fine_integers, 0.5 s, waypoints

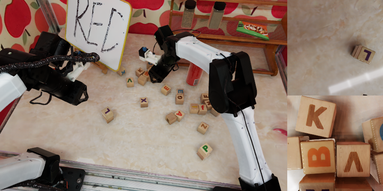R 451 8 29, 17 30 -94, 89 -46 1, 59. L 222 245 172, 36 -13 -92, -34 -94 0, 45. Camera -118 -8 695, 57 7 -82, 12 -99 0
45122,823,2937,-25084,-15252,-4506,5920,22207,24542,17206,29704,-5112,5902,4484

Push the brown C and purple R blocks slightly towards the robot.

43168,-357,2202,-25119,-15257,-4338,4824,21851,26322,14591,30275,-4004,5204,4582
